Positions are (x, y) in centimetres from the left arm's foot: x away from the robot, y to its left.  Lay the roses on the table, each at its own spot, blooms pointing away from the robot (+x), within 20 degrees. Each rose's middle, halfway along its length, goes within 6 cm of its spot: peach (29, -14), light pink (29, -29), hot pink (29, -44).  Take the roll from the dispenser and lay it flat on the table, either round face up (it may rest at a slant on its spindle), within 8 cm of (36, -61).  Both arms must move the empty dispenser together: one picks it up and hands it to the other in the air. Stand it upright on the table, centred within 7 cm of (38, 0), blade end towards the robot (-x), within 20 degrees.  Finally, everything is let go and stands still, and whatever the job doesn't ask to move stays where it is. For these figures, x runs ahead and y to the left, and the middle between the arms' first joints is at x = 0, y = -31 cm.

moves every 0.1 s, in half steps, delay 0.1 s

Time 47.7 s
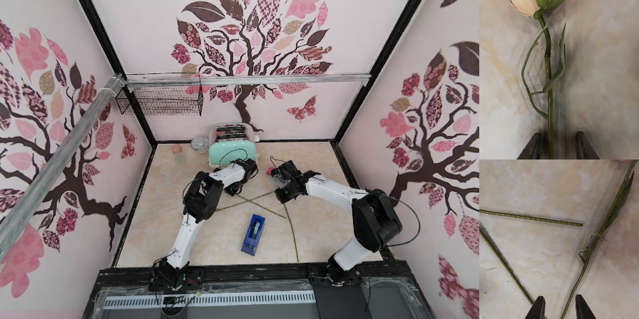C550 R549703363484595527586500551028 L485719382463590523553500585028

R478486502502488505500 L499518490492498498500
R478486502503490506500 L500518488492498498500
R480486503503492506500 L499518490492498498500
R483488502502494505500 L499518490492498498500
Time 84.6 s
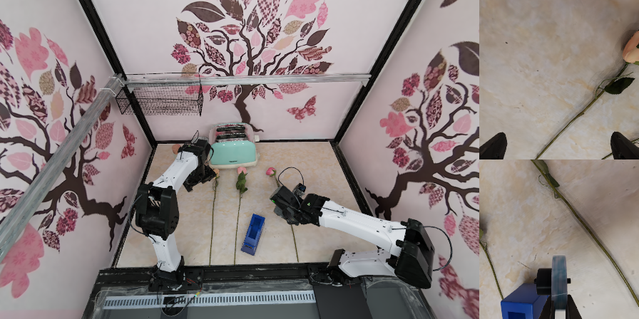C550 R550692341494588548583531454011 L454691371491599511580501560088

R510504547516492532490
R512504552517490535490
R533512560519494536490
R518502549517492530490
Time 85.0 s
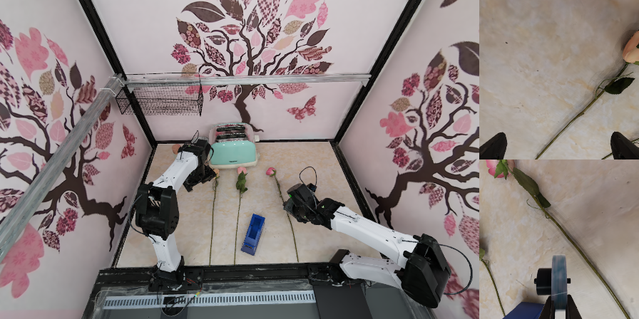C550 R559697346486584552577542453011 L454691371491599511580501560088

R509496553520488530490
R511494559523486533490
R534500567524490534490
R521494553521488528490
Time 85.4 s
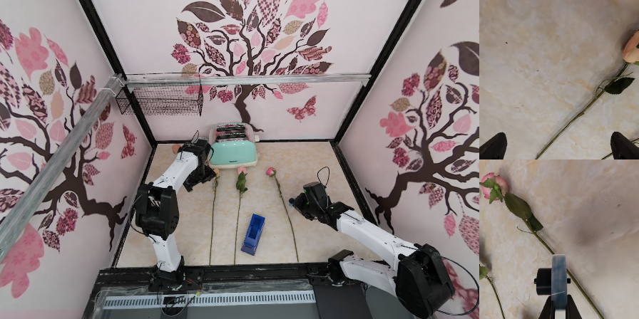C550 R567701352479580557570553452011 L454691371491599511580501560088

R515492556524484527490
R516494562525484530490
R536504566525488532490
R524498555525488525490
